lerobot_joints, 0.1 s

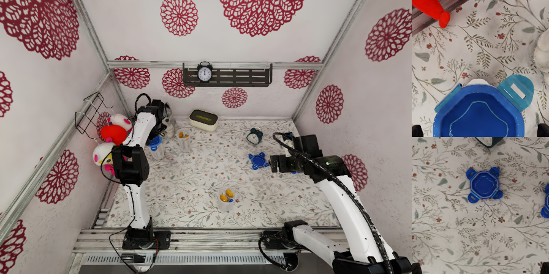R joints 8 60 69 -67 2 4, 248 -268 261, 57 5 -82, 9 -100 0, 92. L joints -4 121 115 -71 -21 -58, 458 339 174, 23 35 -91, 84 -54 0, 93. Camera -130 53 879, 64 0 -77, 0 -100 0
{"right_j1.pos": 7.8, "right_j2.pos": 59.7, "right_j3.pos": 68.9, "right_j4.pos": -67.2, "right_j5.pos": 1.6, "right_j6.pos": 3.8, "right_grip.pos": 99, "left_j1.pos": -3.8, "left_j2.pos": 120.9, "left_j3.pos": 114.6, "left_j4.pos": -71.3, "left_j5.pos": -21.0, "left_j6.pos": -58.5, "left_grip.pos": 100}

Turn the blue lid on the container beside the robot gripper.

{"right_j1.pos": 7.8, "right_j2.pos": 59.7, "right_j3.pos": 68.9, "right_j4.pos": -67.2, "right_j5.pos": 1.6, "right_j6.pos": 3.8, "right_grip.pos": 100, "left_j1.pos": -4.1, "left_j2.pos": 120.6, "left_j3.pos": 111.5, "left_j4.pos": -67.8, "left_j5.pos": -20.8, "left_j6.pos": -58.2, "left_grip.pos": 100}
